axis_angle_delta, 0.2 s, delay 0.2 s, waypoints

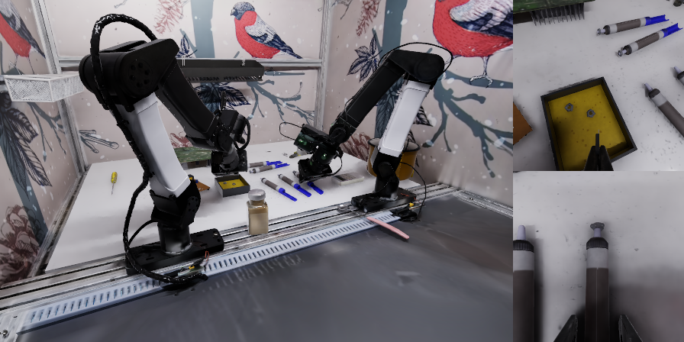R 220 -171 14, 61 -2 -79, -4 -100 0, 36. L 238 92 82, 68 -35 -64, -39 -91 9, 3. Camera -511 336 390, 85 -37 -37, -40 -92 0

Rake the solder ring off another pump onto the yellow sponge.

right position: 0.0 0.0 -0.1; rotation: 0.40 -0.04 0.92 0.4; gripper: 3.2
left position: 0.0 0.0 0.0; rotation: -0.54 -0.37 -0.76 0.1; gripper: 0.0
